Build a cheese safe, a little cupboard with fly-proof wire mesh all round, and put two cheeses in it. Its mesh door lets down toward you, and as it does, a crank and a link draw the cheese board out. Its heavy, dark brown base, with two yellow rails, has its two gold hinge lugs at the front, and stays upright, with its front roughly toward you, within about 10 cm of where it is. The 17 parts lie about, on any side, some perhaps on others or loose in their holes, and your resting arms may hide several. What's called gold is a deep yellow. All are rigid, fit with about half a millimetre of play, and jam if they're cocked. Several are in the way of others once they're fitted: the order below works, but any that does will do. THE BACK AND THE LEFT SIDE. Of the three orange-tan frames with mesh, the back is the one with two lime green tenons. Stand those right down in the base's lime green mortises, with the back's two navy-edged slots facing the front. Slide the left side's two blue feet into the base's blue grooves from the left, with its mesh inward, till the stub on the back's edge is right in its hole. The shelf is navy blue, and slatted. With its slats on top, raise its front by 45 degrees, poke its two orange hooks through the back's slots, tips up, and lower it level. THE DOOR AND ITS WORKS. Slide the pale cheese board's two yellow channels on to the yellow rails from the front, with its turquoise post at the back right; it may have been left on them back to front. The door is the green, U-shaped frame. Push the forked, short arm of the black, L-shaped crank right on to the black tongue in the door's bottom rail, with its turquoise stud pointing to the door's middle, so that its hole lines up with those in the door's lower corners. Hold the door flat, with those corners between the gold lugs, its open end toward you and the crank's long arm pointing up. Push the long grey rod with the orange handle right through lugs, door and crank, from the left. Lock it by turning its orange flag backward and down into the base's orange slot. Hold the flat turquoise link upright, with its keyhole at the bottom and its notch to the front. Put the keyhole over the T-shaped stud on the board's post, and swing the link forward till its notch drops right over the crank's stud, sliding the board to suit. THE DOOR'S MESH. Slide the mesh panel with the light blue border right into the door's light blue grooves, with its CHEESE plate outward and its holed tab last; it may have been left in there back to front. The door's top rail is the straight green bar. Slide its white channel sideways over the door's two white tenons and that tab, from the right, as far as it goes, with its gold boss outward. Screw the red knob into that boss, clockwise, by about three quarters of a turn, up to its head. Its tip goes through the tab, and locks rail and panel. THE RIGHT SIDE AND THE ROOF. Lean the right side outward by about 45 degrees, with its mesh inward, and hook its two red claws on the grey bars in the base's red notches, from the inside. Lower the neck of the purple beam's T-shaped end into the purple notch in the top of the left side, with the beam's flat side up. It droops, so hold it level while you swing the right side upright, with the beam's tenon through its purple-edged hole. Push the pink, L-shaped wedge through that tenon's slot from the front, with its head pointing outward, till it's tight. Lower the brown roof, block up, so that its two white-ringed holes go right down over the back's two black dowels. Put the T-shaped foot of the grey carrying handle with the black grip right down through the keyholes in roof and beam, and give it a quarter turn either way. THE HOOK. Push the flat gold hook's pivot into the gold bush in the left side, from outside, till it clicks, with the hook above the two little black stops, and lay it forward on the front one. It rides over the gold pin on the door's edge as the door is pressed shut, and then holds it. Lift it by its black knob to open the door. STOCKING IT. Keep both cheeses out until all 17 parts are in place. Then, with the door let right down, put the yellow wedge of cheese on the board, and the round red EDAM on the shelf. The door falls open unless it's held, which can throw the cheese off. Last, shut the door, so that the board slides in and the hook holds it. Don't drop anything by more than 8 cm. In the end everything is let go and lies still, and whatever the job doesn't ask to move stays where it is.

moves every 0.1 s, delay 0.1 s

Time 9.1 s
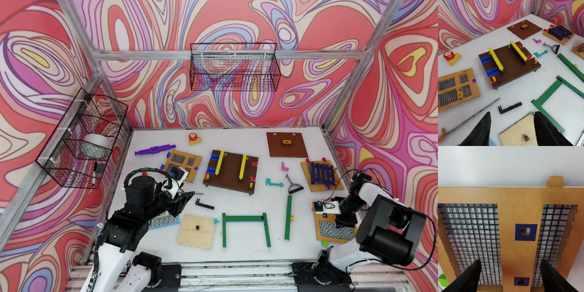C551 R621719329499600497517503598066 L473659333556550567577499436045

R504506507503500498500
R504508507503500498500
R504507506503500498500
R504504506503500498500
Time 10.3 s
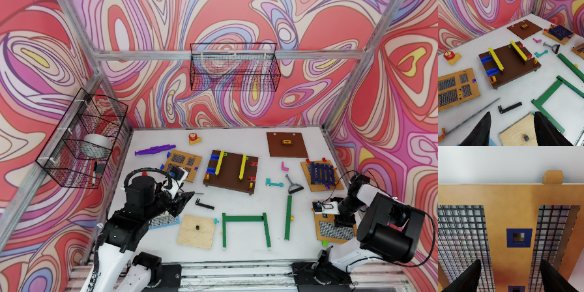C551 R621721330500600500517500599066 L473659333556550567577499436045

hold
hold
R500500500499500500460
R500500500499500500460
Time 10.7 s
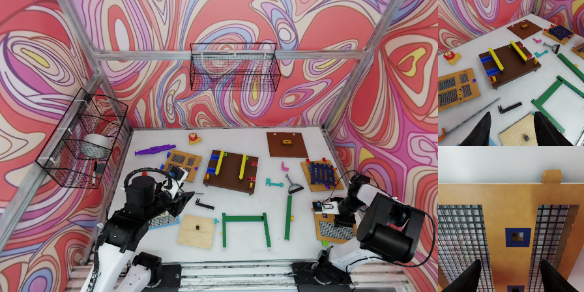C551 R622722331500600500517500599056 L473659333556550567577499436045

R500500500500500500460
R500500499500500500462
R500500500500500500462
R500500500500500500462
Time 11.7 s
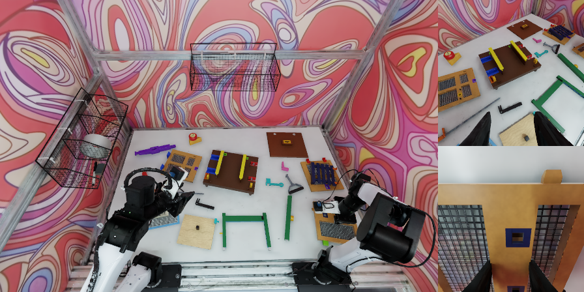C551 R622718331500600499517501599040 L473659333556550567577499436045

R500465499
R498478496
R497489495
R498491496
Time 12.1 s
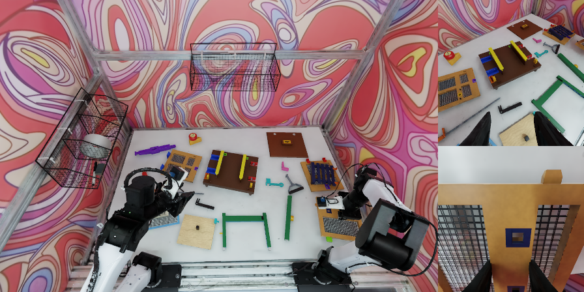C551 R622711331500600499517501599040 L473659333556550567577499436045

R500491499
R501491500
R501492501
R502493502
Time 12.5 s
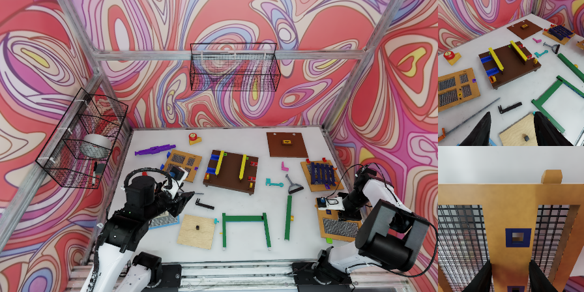C551 R621710330499600499517501599040 L473659333556550567577499436045

R502496502
R501499501
hold
hold
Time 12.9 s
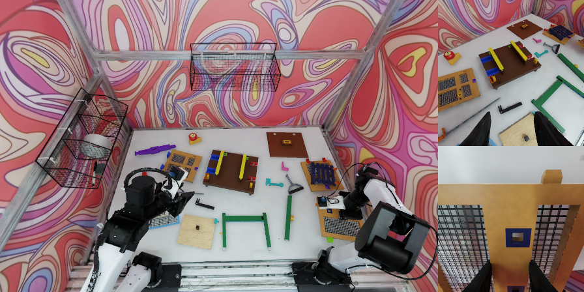C551 R621709330500600500517500599040 L473659333556550567577499436045

hold
R495484503503496494490
R489468505506493489490
R486459514510491484490
R487458522511492482490
R488466530512494482490
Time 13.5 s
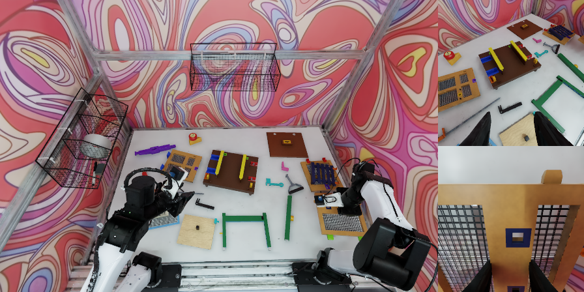C551 R617699334510599510507490599040 L473659333556550567577499436045

R489470536512496482490
R489473539514498483490
R490472542516499484490
R493474541517500486490
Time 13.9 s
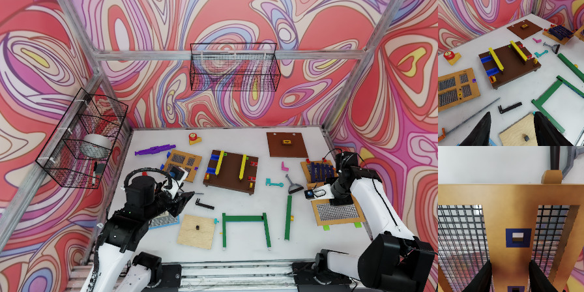C551 R610691342522595520494481598040 L473659333556550567577499436045

R491474542518501487490
R489475545519501488490
R486475547519501489490
R484476548519501490490
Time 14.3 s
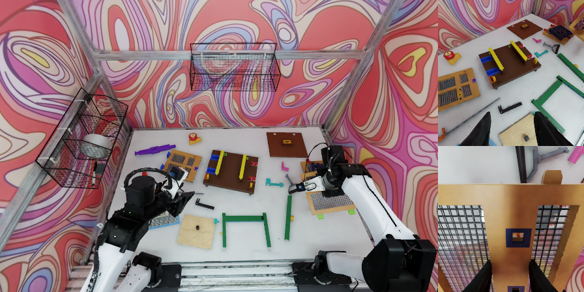C551 R603684353531588535485468594040 L473659333556550567577499436045

R482475548520501491490
R481475548521501491490
R478474548522502492490
R476474549523502493490
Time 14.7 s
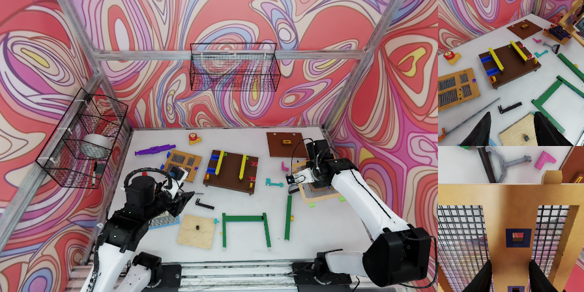C551 R596680361535582545479459589040 L473659333556550567577499436045

R475473548523502494490
R473472547524502496490
R472471546525502497490
R470471545525503498490
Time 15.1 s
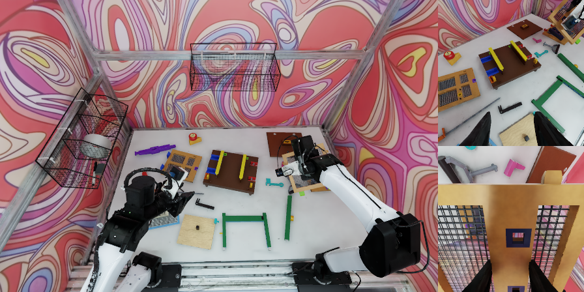C551 R586675372537572559473448581040 L473659333556550567577499436045

R468472544525503498490
R466471544526503499490
R465471542526503500490
R464470540527503502490
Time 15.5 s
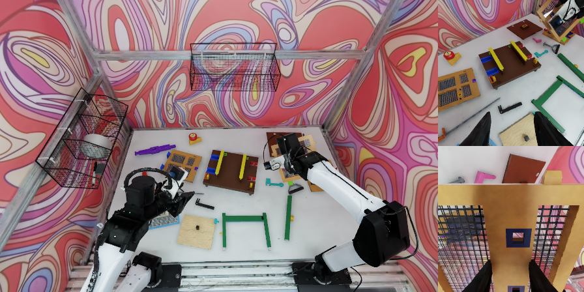C551 R576673380536564568469439573040 L473659333556550567577499436045

R462469539527503503490
R461469537528503504490
R460470535528503506490
R459471533528503507490
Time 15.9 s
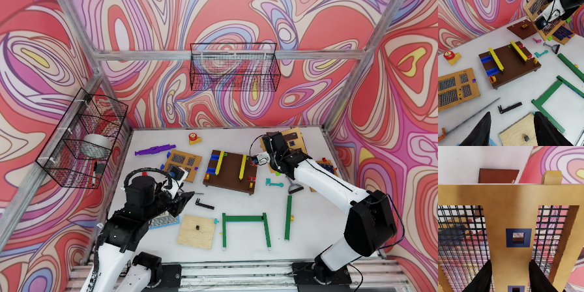C551 R564670388534552578467429562040 L473659333556550567577499436045

R458470532528504509490
R456471531529504510490
R455471528529503512490
R457473525529503513490
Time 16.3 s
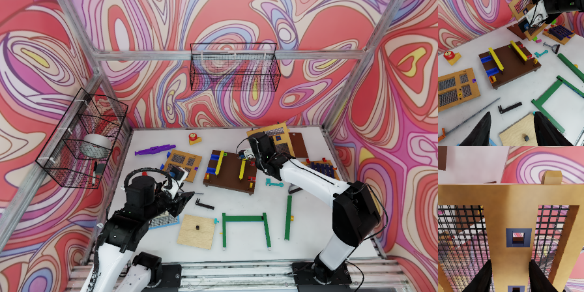C551 R550668395530541586468419549040 L473659333556550567577499436045

R457474523528503514490
R456475522529503516490
R460475519527503516490
R461479517527503517490
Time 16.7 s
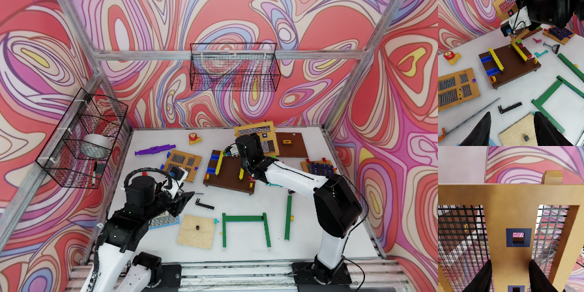C551 R537669400526528592473410535040 L473659333556550567577499436045

R462483515526502519490
R466486513524502519490
R478484509520502516490
R485483509519503516490
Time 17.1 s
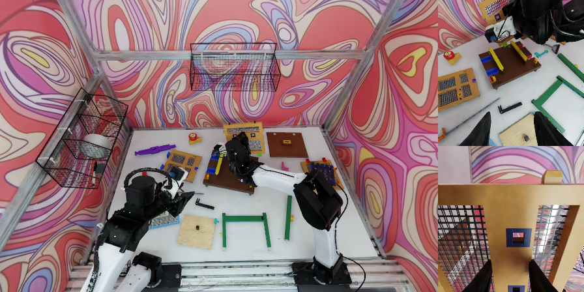C551 R525671404522518596481404522040 L473659333556550567577499436045

R490483510518503516490
R490487510517503515490
R490491508515502514490
R491491506514502513490
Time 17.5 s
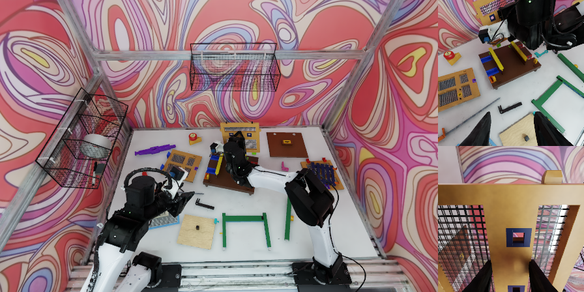C551 R522672406521512597487402515040 L473659333556550567577499436045

R492488505514502513490
R492487505514502513490
R489488506514500513490
R489489505513500513490
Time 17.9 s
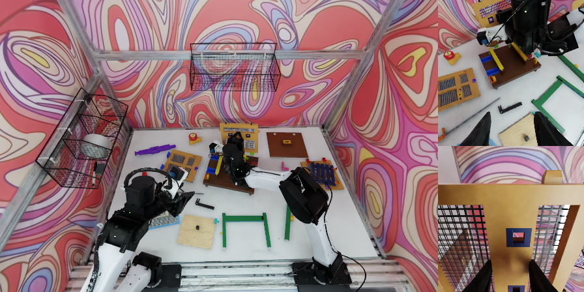C551 R521674408522509597490401511040 L473659333556550567577499436045

R491488503511500512490
R493486501511500511490
R493484500510500511490
R494485500510500510490
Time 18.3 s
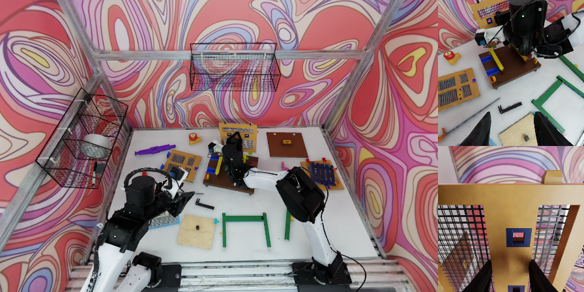C551 R520675409522507597492401509040 L473659333556550567577499436045

R494486500510500510490
R494487500509500510490
R495487500509500509490
R497487500507500508490
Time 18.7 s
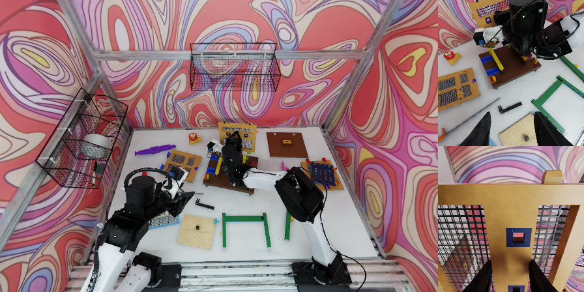C551 R519675409521506598494400507040 L473659333556550567577499436045

R500488500506501506490
R502490501505501505490
R502493500504501503490
R501497500
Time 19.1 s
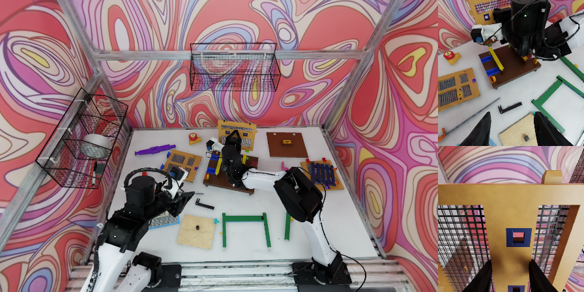C551 R518672409521502598500400502040 L473659333556550567577499436045

hold
R501502500
R500503500
R500502500
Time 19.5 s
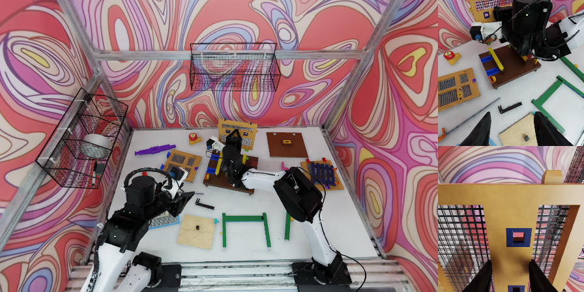C551 R518671409522500598502400500040 L473659333556550567577499436045

R500502500
R500502500
R500502500
hold
R500502500
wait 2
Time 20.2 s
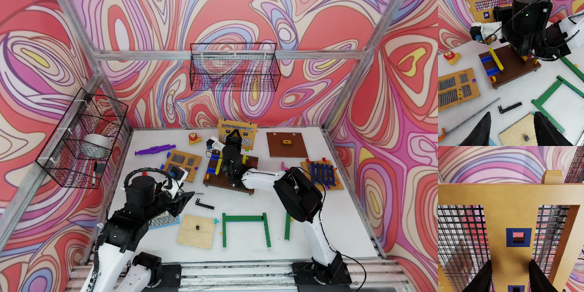C551 R518671409522500598501400500040 L473659333556550567577499436045

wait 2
R500508499
R500514497
R499518496
R499519495499500501490
R499515494
R500508495
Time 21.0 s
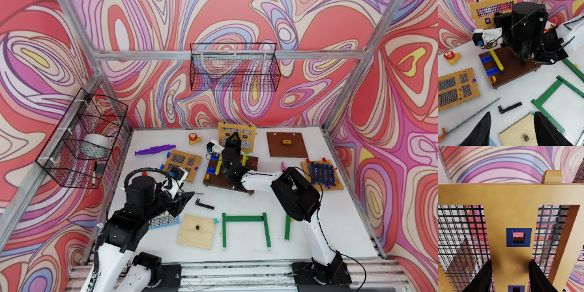C551 R518677409521502598498400502040 L473659333556550567577499436045

R500506495502500503490
R501507495502500504490
R501510495502500503490
R500511495501500503490
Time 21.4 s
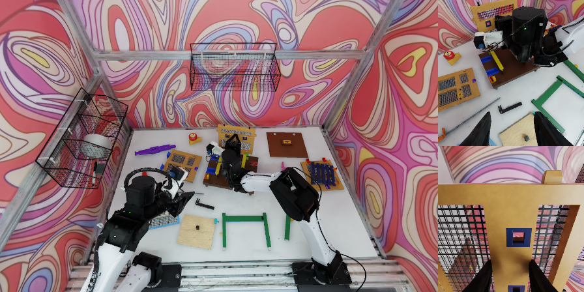C551 R518678408521502598499400502040 L473659333556550567577499436045

R500508495501501503490
R500505496501501503490
R501502496502501504490
R501501497502500504490
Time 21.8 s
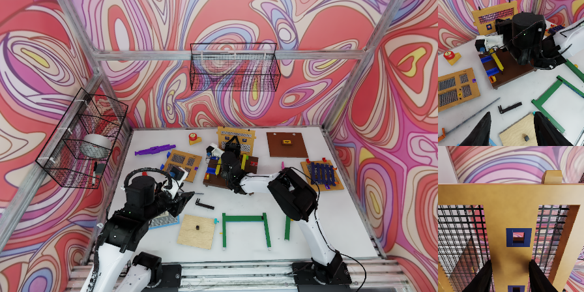C551 R518680407521502598499400502040 L473659333556550567577499436045

R501501497502500503490
R501502497501500503490
R501501498
hold
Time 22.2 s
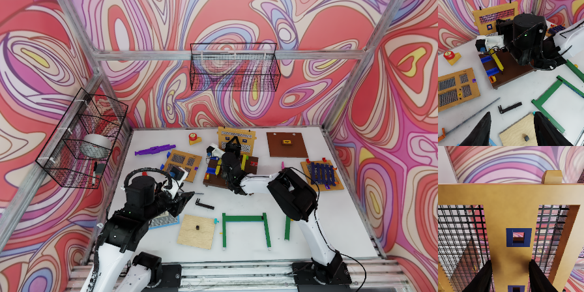C551 R518681407521502598500400502040 L473659333556550567577499436045

hold
hold
hold
R500500499
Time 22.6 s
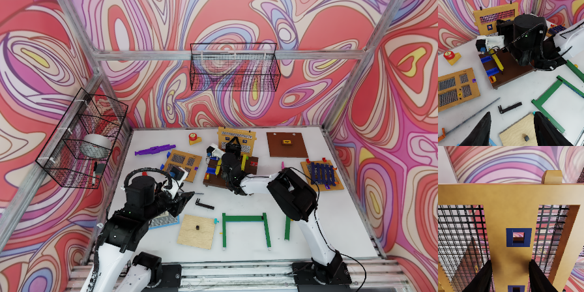C551 R518681407521502598502400501040 L473659333556550567577499436045

R499501499
R499501499
R499502500
R500503500501501500490
R500504500
R500505500
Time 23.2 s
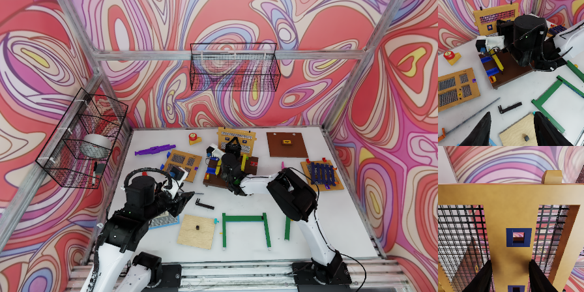C551 R518681406522501598503400500040 L473659333556550567577499436045

R500505500
R500504500
R499504500
R499505500
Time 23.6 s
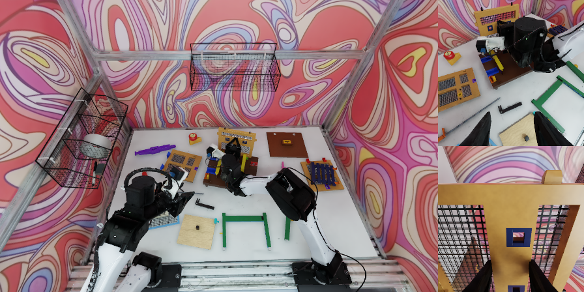C551 R518682406522500597503400500040 L473659333556550567577499436045

R499505500
R499505500
R499504500
R499504500
R499504500
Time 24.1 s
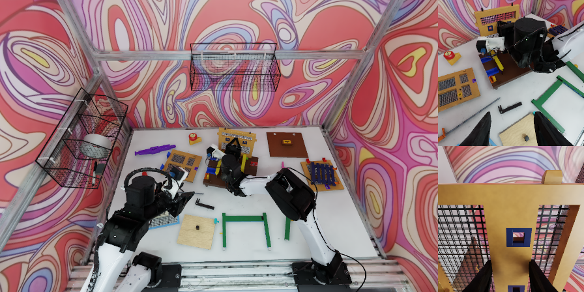C551 R518682406523500597503400499040 L473659333556550567577499436045

R499503500
R499502500
hold
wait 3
R499507500499500498490
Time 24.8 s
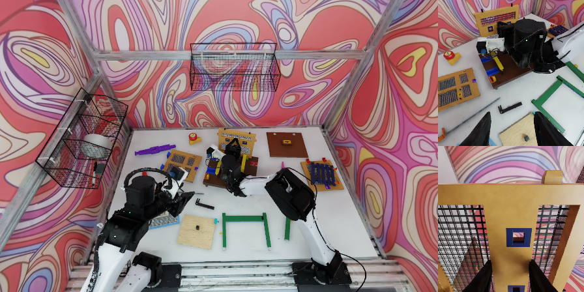C551 R518683406522500597502400500040 L473659333556550567577499436045

R500512500498500497490
R500517500497500496490
R501519499496500496490
R501518499496500496490
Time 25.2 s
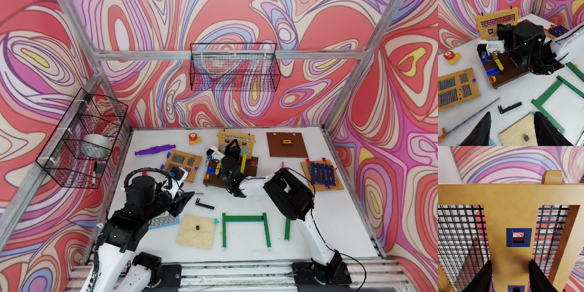C551 R518685406522501598501400500040 L473659333556550567577499436045

R501520499496500496490
R501519499496500496490
R501517499496500496490
R500508500498500498490
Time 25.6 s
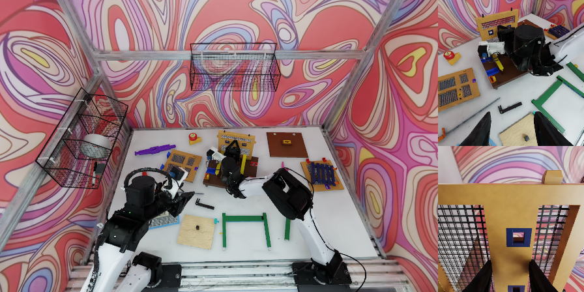C551 R518686406522500598502400500040 L473659333556550567577499436045

R500500500500500500490
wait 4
R500501500500500500527 L495509510498497502500
R500501500500500500527 L490519521495494504500
R500501500500500500524 L487525528494492505500
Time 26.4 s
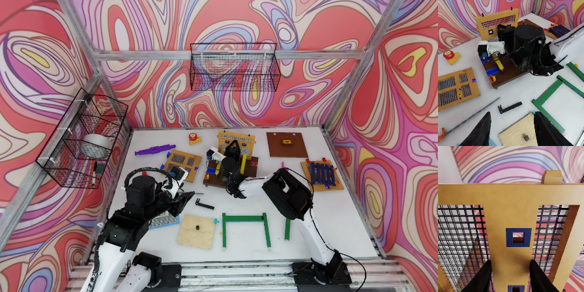C551 R518686406522500598502400499053 L472660334555551566577498437045

R497502486 L485529533494491506500
R493502471498499500500 L485527533495491506500
R492501461 L485523533497492506500
R495486467500497507500 L484523534497491506500
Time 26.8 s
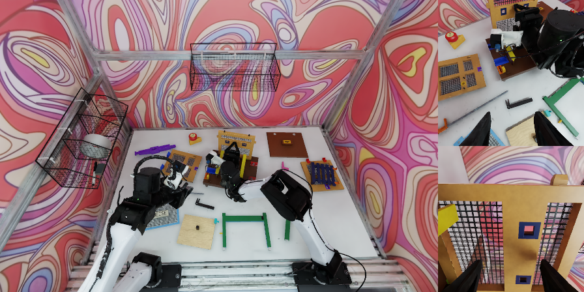C551 R515692399519503598497400504065 L468671345545563564583496445045

R502468478502495514500 L484524535497491506500
R507461487502495518500 L485521533498491506500
R510465492500494518500 L484522534498491506500
R510474494498492517500 L483521535498491507500
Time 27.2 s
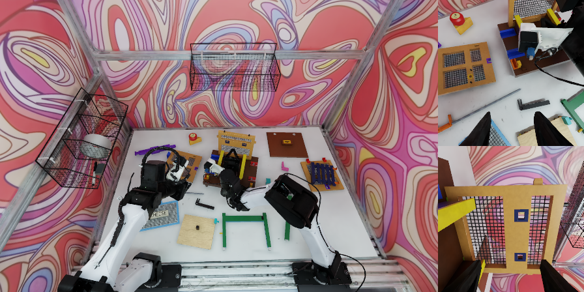C551 R514686392514504599506400503065 L465681353537570561587496451045

R511483495496491515500 L483518535498491506500
R513485494494491515500 L484516537498491506500
R513484492494491516500 L484513540499490506500
R512483490494491516500 L484512539499491506500
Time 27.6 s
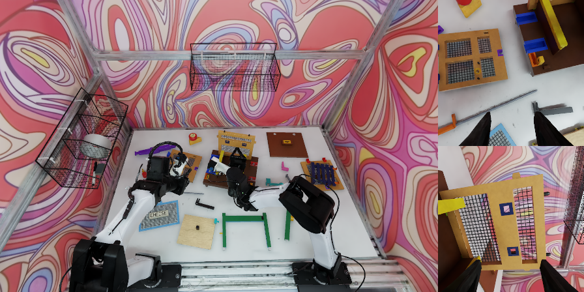C551 R517682389505509600519402508065 L461691361528577557591499458045

R512483488493492516500 L483515539498490506500
R513485487491492516500 L482517538497490506500
R513487486491493515500 L483516537497490506500
R515488485490493516500 L482518536497490506500
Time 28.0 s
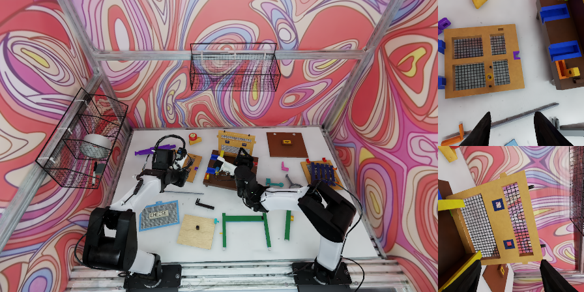C551 R521677384493515599533407517065 L457700373517583553594503465045

R515490484490494516500 L481520536496490506500
R515492484489494515500 L482520535496490506500
R517491480488494516500 L486512524498492505500
R520490476486494518500 L490504512500494503500
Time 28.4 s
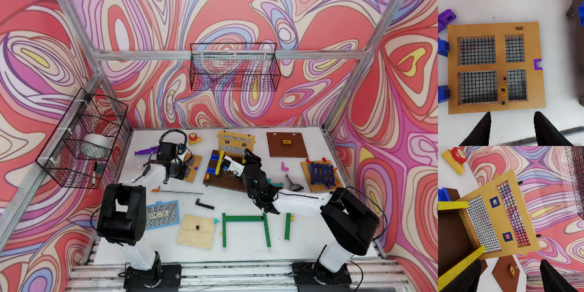C551 R524674380486521597543413525065 L454707382510586550596506471045

R522490472484494519500 L493497506501496501500
R523490471482494520500 L495496505501497501500
R523493469481494520500 L495496505
R523498467479494519500 L495496505
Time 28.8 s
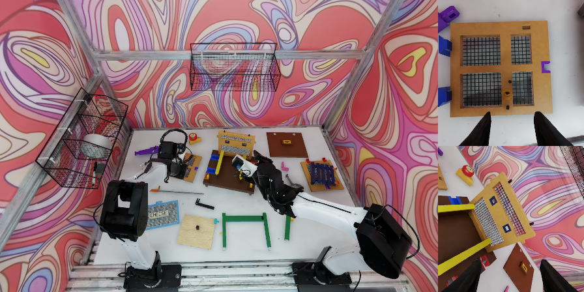C551 R530668373475528593556426537065 L453708383507587550596507473045

R523501465478495519500 L496497504
R523502463478495519500 L497499502
R524503461477496518500 L498501500
R524504460477496518500 L499502498
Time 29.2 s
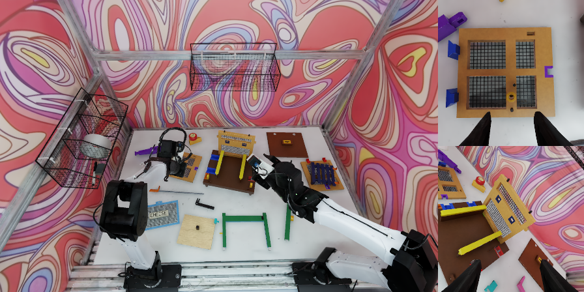C551 R537663364465536586567445550065 L452706384506586551596508475045

R524503459476497518500 L500503498
R524503457476497518500 L500503498
R524503456476497517500 L500502499
R522501458478497516500
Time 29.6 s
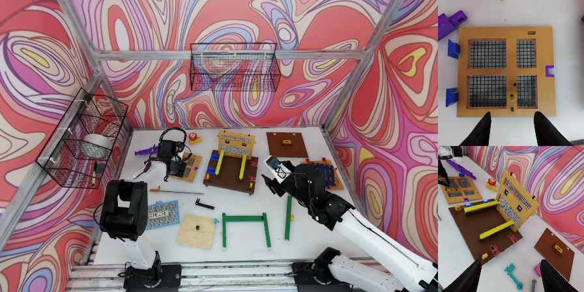C551 R547661352455544578574470560065 L451707384506586550597508475045

R517500464481498514500
R512498468484498512500
R509496472487498510500
R509495475490498508500
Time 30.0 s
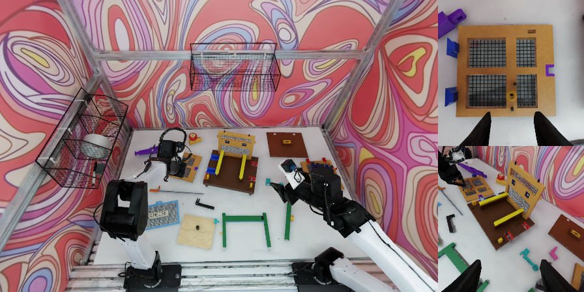C551 R551662345450549571576486563065 L451707384506586550597508475045

R509493478492499507500
R508493481493499506500
R507492483494499506500
R506492484495499505500
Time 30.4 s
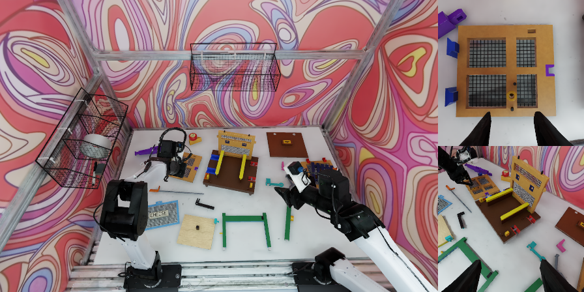C551 R554661341447552567576495564065 L451707384506586550597508475045

R506492484495499505500
R506492484496500505500
R505492487497500505500
R503493489497500504500
